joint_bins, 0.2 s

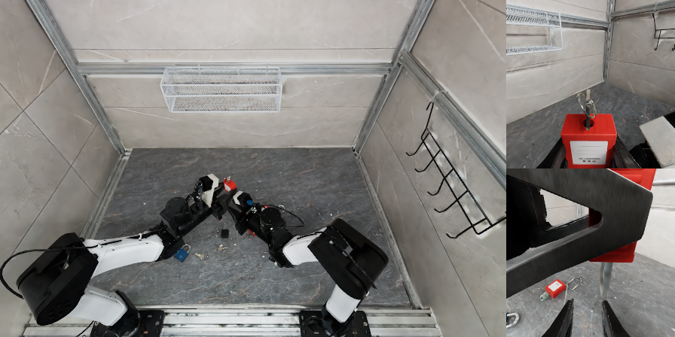R joints 42 97 30 61 -6 -1, 320 6 170, 66 74 -10, 74 -67 0, 25. L joints -39 85 35 51 5 0, 333 12 250, 71 -70 1, -70 -71 1, 38. Camera -120 -65 880, 65 0 -76, 0 -100 0

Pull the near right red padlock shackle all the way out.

129 128 128 128 128 128 65 128 128 128 128 128 128 0
